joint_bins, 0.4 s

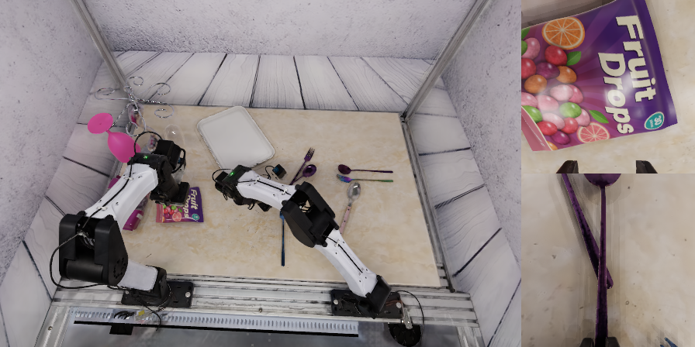R joints 54 144 116 -79 42 107, 339 -33 35, 42 -58 -70, -76 -64 7, 7. L joints -6 85 60 -60 0 -1, 263 278 101, 8 -1 -100, -9 -100 0, 31. Camera -114 -2 927, 51 2 -86, 5 -100 0

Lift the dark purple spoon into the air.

153 93 74 182 132 79 0 121 134 134 127 127 119 86
